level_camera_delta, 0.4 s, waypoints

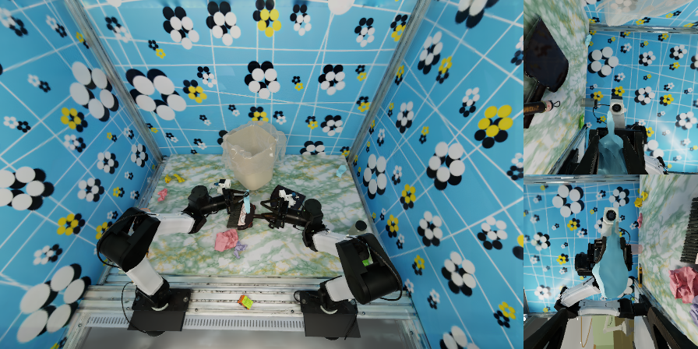R 3 668 388, -96 1 28, 1 100 -3, 81. L -71 678 459, 93 7 35, 4 -100 7, 23. Camera 874, -1 76 65, 100 1 0

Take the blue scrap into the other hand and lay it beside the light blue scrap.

R500500500500500500501 L502488497505501497496
